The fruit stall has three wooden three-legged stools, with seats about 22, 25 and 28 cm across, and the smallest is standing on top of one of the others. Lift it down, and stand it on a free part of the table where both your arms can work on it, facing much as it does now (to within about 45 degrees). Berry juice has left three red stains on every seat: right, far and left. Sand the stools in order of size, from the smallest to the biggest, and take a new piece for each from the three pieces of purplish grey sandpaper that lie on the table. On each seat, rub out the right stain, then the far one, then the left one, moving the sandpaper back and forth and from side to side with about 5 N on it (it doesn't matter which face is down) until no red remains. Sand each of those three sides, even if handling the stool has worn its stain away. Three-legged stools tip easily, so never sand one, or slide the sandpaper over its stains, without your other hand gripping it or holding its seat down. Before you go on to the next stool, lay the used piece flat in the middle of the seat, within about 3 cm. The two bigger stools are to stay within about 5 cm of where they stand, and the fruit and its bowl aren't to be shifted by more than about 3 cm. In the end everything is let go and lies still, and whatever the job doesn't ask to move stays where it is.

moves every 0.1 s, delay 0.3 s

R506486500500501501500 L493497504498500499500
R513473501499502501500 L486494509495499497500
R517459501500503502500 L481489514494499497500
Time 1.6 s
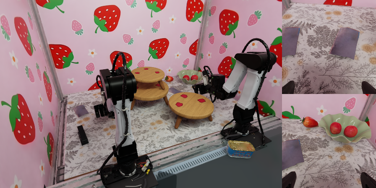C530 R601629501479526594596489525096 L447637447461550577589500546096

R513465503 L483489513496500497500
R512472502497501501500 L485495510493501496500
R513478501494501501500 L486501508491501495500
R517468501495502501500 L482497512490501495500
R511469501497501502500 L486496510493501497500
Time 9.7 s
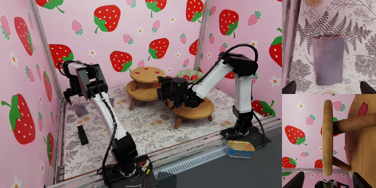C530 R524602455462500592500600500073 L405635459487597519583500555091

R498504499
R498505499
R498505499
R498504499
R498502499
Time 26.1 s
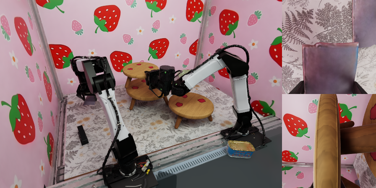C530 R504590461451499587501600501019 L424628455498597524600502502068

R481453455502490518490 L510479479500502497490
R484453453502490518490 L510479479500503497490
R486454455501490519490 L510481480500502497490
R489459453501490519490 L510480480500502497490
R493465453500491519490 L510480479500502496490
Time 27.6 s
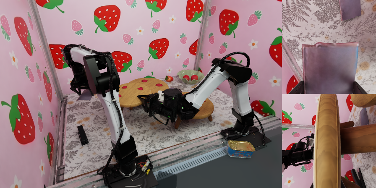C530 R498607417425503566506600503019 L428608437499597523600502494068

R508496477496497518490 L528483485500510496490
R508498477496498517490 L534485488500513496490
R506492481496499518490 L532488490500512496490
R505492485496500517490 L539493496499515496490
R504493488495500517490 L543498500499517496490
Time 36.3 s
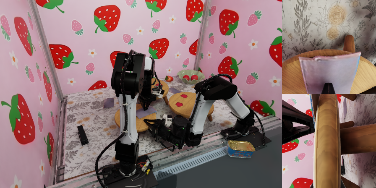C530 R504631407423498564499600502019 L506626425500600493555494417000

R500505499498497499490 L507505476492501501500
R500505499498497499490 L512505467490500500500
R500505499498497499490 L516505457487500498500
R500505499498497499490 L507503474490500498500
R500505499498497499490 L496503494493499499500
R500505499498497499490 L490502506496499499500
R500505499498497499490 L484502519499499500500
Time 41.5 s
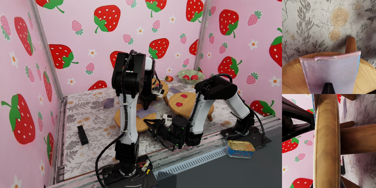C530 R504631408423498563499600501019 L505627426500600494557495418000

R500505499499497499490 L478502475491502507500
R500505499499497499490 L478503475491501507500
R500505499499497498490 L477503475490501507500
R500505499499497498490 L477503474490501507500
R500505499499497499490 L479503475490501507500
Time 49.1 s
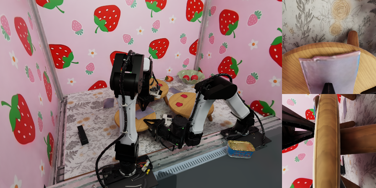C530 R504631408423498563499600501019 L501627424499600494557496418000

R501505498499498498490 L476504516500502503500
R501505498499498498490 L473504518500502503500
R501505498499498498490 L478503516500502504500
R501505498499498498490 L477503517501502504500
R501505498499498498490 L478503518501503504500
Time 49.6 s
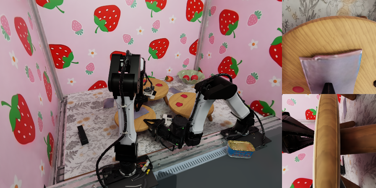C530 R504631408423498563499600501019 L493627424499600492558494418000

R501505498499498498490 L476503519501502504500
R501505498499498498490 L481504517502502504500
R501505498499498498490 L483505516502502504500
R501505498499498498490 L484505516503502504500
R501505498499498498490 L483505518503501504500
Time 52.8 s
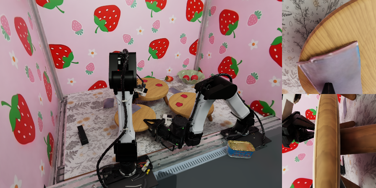C530 R504631408423498563499600501019 L483627432498599488556492417000

R501505498499498498490 L515505497501500497500
R501505498499498498490 L520505483497500496500
R501505498499498498490 L527505470493500494500
R501505498499498498490 L530505467491501493500
R501505498499498498490 L533504457487501491500
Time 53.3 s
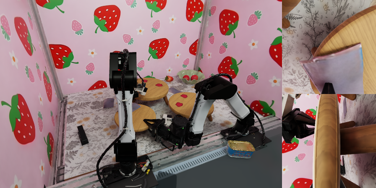C530 R504631408423498563499600501019 L483627435495600494556498417000

R501505498499498498490 L533503451484500490500
R501505498499498498490 L520503470487499492500
R501505498499498498490 L508502491491499494500
R501505498499498498490 L499503508495499496500
R501505498499498498490 L492503521499499497500
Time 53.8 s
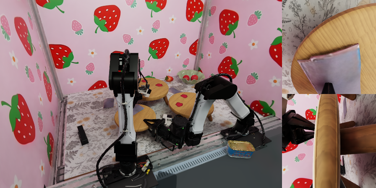C530 R504631408423498563499600501019 L489627428496600493555496416000

R501505498499498498490 L485503533504500500500
R501505498499498498490 L483502538508500502500
R501505498499498498490 L481503542511501504500
R501505498499498498490 L481502543513501505500
R501505498499498498490 L493503524508501503500
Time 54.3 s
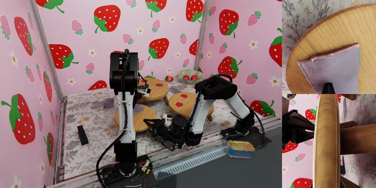C530 R504631408423498563499600501019 L486627431500599488557490418000

R501505498499498498490 L505503505503502500500
R501505498499498498490 L511504494500502499500
R501505498499498498490 L515504483497502498500
R501505498499498498490 L519504476494501496500
R501505498499498498490 L523504470491501495500
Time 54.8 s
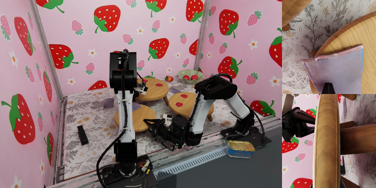C530 R504631408423498563499600501019 L484627435497600493557496418000

R501505498499498498490 L524504466489501494500
R501505498499498498490 L524504464487501493500
R501505498499498498490 L522504465487500493500
R501505498499498498490 L520504466487500493500
R501505498499498498490 L520504466486500493500
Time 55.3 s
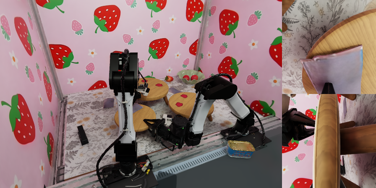C530 R504631408423498563499600501019 L486627432496600495556499417000

R501505498499498498490 L519503467486500493500
R501505498499498498490 L519503467486500493500
R501505498499498498490 L519502466486500492500
R501505498499498498490 L518501467486500492500
R501505498499498498490 L517501469486500493500
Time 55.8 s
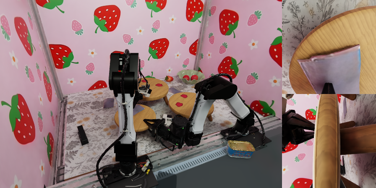C530 R504631408423498563499600501019 L488627429496600494556497417000

R501505498499498498490 L515502472487500494500
R501505498499498498490 L514502473487500494500
R501505498499498498490 L514502474488500494500
R501505498499498498490 L500500500500500500500
R501505498499498498490
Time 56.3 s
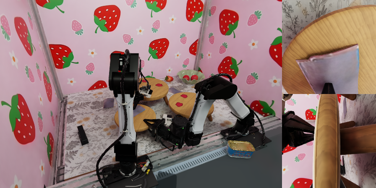C530 R504631408423498563499600501019 L490627427498600492556494417000

R501505498499498498490
R501505498499498498490 L502500499
R501505498499498498490 L502500499
R501505498499498498490
R501505498499498498490
R501505498499498498490
R501505498499498498490
R501505498499498498490
R501505498499498498490
R501505498499498498490
R501505498499498498490 L495501513501501500500
R501505498499498498490 L488503526502500500500
R501505498499498498490 L482504539503500500500
R501505498499498498490 L483505538504501500500
R501505498499498498490 L484504538508501502500
R501505498499498498490 L484503538511502504500
R501505498499498498490 L494504522507502502500
R501505498499498498490 L504506505502502500500
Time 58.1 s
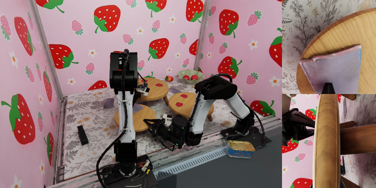C530 R504631408423498563499600501019 L486627433500599489557491418000

R501505498499498498490 L510506495499502499500
R501505498499498498490 L517506481496502498500
R501505498499498498490 L522506468492501496500
R501505498499498498490 L525506465490501495500
R501505498499498498490 L529506455485501492500
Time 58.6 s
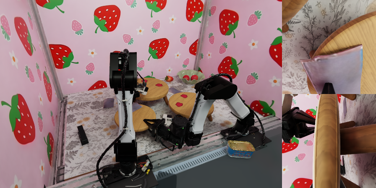C530 R504631408423498563499600501019 L484627435497600494556497417000

R501505498499498498490 L531505449482501491500
R501505498499498498490 L520506467486500493500
R501505498499498498490 L508506487490500495500
R501505498499498498490 L499506503493499496500
R501505498499498498490 L493505517497499498500
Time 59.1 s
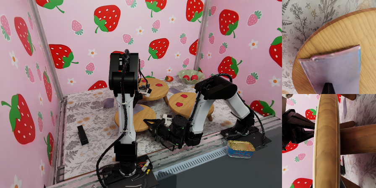C530 R504631408423498563499600501019 L489627429497600494554497416000

R501505498499498498490 L486505529502499500500
R501505498499498498490 L484504533505500501500
R501505498499498498490 L480503540509500504500
R501505498499498498490 L479503543512501505500
R501505498499498498490 L495503536511502502500
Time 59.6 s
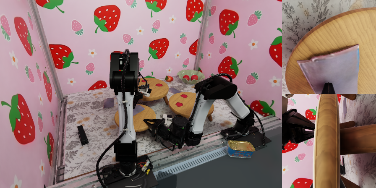C530 R504631408423498563499600501019 L488627431501599488556490418000

R501505498499498498490 L511504527508502499500
R501505498499498498490 L525504517506503496500
R501505498499498498490 L533504513505503494500
R501505498499498498490 L539504509505502491500
R501505498499498498490 L544504505504502489500
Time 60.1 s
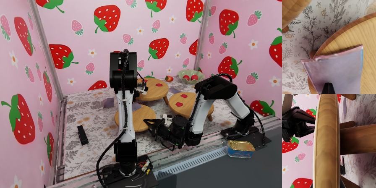C530 R504631408423498563499600501019 L485627435497600492556495417000

R501505498499498498490 L527504494501500490500
R501505498499498498490 L508505483497500493500
R501505498499498498490 L494506475494499495500
R501505498499498498490 L485505467491499498500
R501505498499497498490 L474505458487499502500
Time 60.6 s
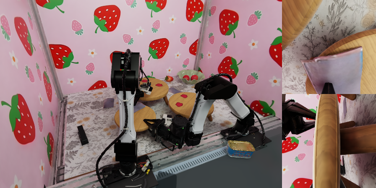C530 R504631408423498563499600501019 L490627436497600498554500416000

R501505498499498498490 L474504459486500504500
R501505498499498498490 L472505458484501505500
R501505498499498498490 L471503458484502507500
R501505498499498498490 L488504472488502504500
R501505498499498498490 L506503487491503501500
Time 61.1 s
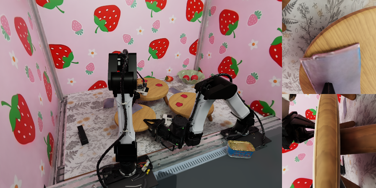C530 R504631408423498563499600501019 L484627431500600497557497418000

R501505498499498498490 L517502497493503499500
R501505498499498498490 L527502507496503496500
R501505498499498498490 L537502516499502493500
R501505498499498498490 L537502518501501491500
R501505498499498498490 L540501523503500489500
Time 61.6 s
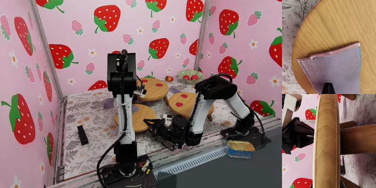C530 R504631408423498563499600501019 L482627428495600492556496417000

R501505498499498498490 L541500527505499488500
R501505498499498498490 L523501515503499491500
R501505498499498498490 L504502500500499495500
R501505498499498498490 L490503490498498497500
R501505498499498498490 L480503481496498500500
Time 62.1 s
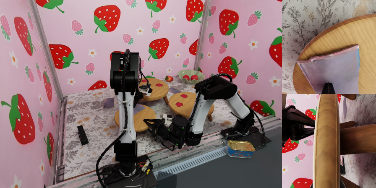C530 R504631408423498563499600501019 L491627432498600492553494416000

R501505498499498498490 L470503473494499504500
R501505498499498498490 L470503472492500506500
R501505498499498498490 L469503470490501508500
R501505498499498498490 L469503468489502508500
R501505498499498498490 L479503464489502504500
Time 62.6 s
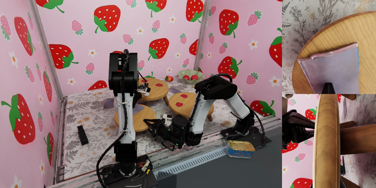C530 R504631408423498563499600501019 L486627429502600494557494418000

R501505498499498498490 L490503460490503500500
R501505498499498498490 L496501459490503499500
R501505498499498498490 L498501459490503499500
R501505498499498498490 L498501466490502499500
R501505498499498498490 L499500468491502499500
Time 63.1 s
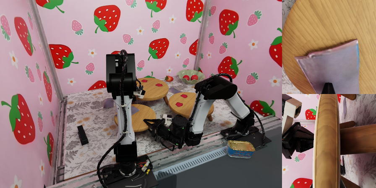C530 R504631408423498563499600501019 L480627423500600492557494418000

R501505498499498498490 L499500468491502499500
R501505498499498498490 L499500467491502499500
R501505498499498498490 L499500472491502499500
R501505498499498498490 L500501475492502499500
R501505498499498498490 L500500476492502498500
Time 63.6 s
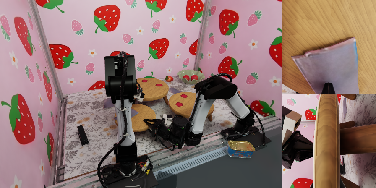C530 R504631408423498563499600501019 L479627416499600491556493418000

R501505498499498498490 L499500474493501498500
R501505498499498498490 L499500474492501498500
R501505498499498498490 L500501474492502499500
R501505498499498498490 L501500478493502499500
R501505498499498498490 L502500481493502499500
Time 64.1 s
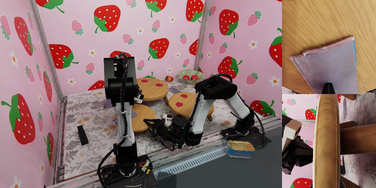C530 R504631408423498563499600501019 L478627413500600491556492418000

R501505498 L502500483493501499500
R501505498499498498490 L502500484493501499500
R501505498499498498490 L500500500500500500500
R501505498499498498490
R501505498499498498490
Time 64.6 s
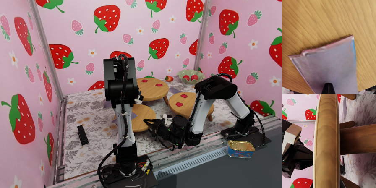C530 R504631408423498563499600501019 L478627411500600490556492418000

R501505498499498498490
R501505498499498498490
R501505498499498498490
R501505498499498498490
R501505498499498498490
R501505498499498498490
R501505498499498498490
R501505498499498498490
R501505498499498498490
R501505498499498498490 L498501511503500501500
R501505498499498498490 L496503523506501501500
R501505498499498498490 L490502535508501502500
R501505498499498498490 L483501544510501504500
R501505498499498498490 L491501531509500502500
R501505498499498498490 L501501515508500501500
R501505498499498498490 L509501501505501500500
R501505498499498498490 L515501488502501498500
R501505498499498498490 L520502476497500497500
R501505498499498498490 L523503471494499495500
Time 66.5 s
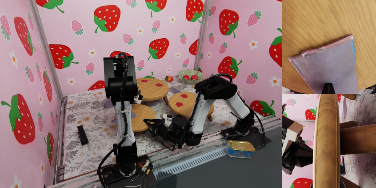C530 R504631408423498563499600501019 L477627412500599489556491417000

R501505498499498498490 L525503465490499493500
R501505498499498498490 L527503459487498492500
R501505498499498498490 L516503477491498494500
R501505498499498498490 L505501497495498495500
R501505498499498498490 L497502513498498497500
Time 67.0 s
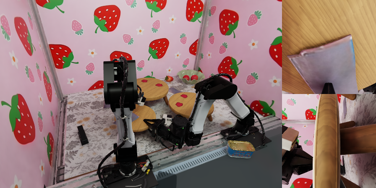C530 R504631408423498563499600501019 L481627407498600492554494416000

R501505498499498498490 L490501526502499498500
R501505498499498498490 L483500539507500502500
R501505498499498498490 L481500543510500503500
R501505498499498498490 L477499553515501506500
R501505498499498498490 L475498559518501507500
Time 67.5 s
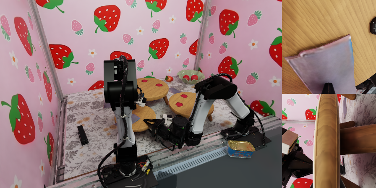C530 R504631408423498563499600501019 L481627406503599484556485418000

R501505498499498498490 L476498539514501507500
R501505498499498498490 L480501515509501506500
R501505498499498498490 L486500506506501505500
R501505498499498498490 L488501493502501505500
R501505498499498498490 L488501481498501505500
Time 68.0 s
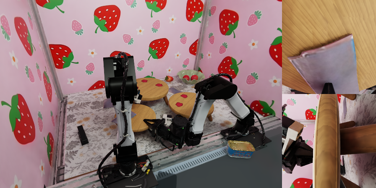C530 R504631408423498563499600501019 L476627413501599489556490418000

R501505498499498498490 L491502475495501505500
R501505498499498498490 L493501469492501504500
R501505498499498498490 L508501486494501500500
R501505498499498498490 L521501501497501496500
R501505498499498498490 L532500513500501493500
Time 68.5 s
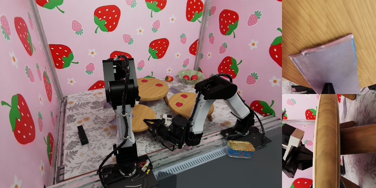C530 R504631408422498563499600501019 L473627410497600492557495418000

R501505498499498498490 L540500524503500491500
R501505498499498498490 L536501525505499490500
R501505498499498498490 L537502529507498488500
R501505498499498498490 L539502533509498487500
R501505498 L523503521506498490500
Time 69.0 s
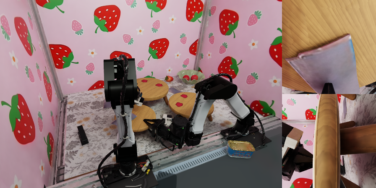C530 R504631408422498563499600501019 L479627410495599488553493416000

R501505498499498498490 L506503509504498493500
R501505498499498498490 L495502502503497494500
R501505498499498498490 L485502492501498497500
R501505498499498498490 L475502483498500502500
R501505498499498498490 L476502485497501505500
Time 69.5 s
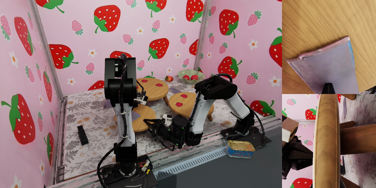C530 R504631408422498563499600501019 L482627411500599489555491417000

R501505498499498498490 L476502483495502507500
R501505498499498498490 L478503482493502508500
R501505498499498498490 L492503493496502505500
R501505498499498498490 L507503505499502501500
R501505498499498498490 L521502517502502498500
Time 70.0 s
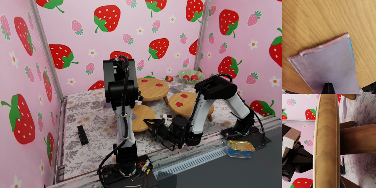C530 R504631408422498563499600501019 L477627408502600490557491418000

R501505498499498498490 L531502526504501495500
R501505498499498498490 L532502527505500493500
R501505498 L536501531507499489500
R501505498499498498490 L537500535509498488500
R501505498499498498490 L534500534509498488500
